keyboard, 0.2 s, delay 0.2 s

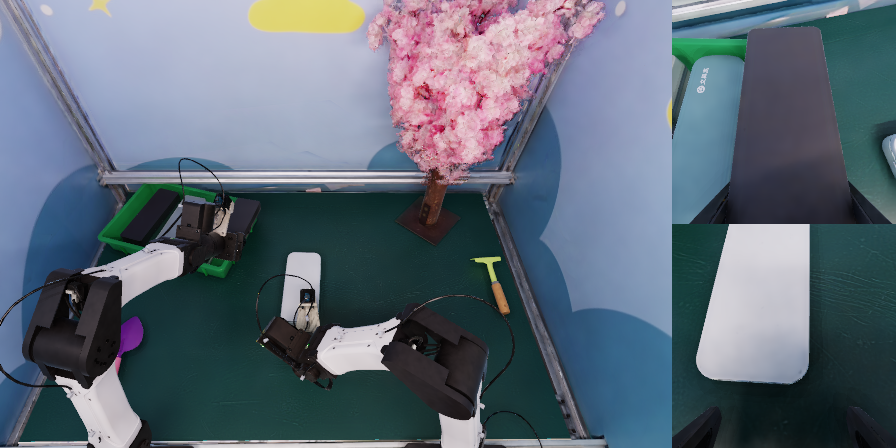R -48 857 398, -2 73 68, 100 1 3, 92. L -255 783 608, 15 70 70, 98 0 -22, 68. Camera 891, 1 76 65, 100 -2 0

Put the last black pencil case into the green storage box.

R> a12 f2 w2 L> a22 f6 w3 x11
